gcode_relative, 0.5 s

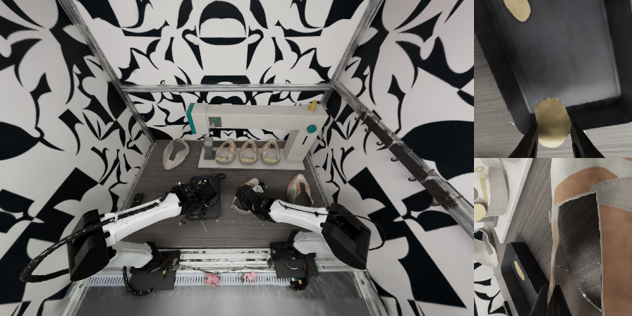R 259 -87 82, 65 29 -70, -55 -47 -70, 5. L 189 122 88, 24 8 -97, -27 -95 -15, 32. Camera -71 -41 802, 62 -5 -78, -7 -100 1

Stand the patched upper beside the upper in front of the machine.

T1 G91 G1 X26.2 Y-10.9 Z10.7 A8.1 B11.4 C-0.2 S0.0
T2 G91 G1 X-12.3 Y-27.8 Z10.2 A5.8 B-9.6 C-17.8 S21.2
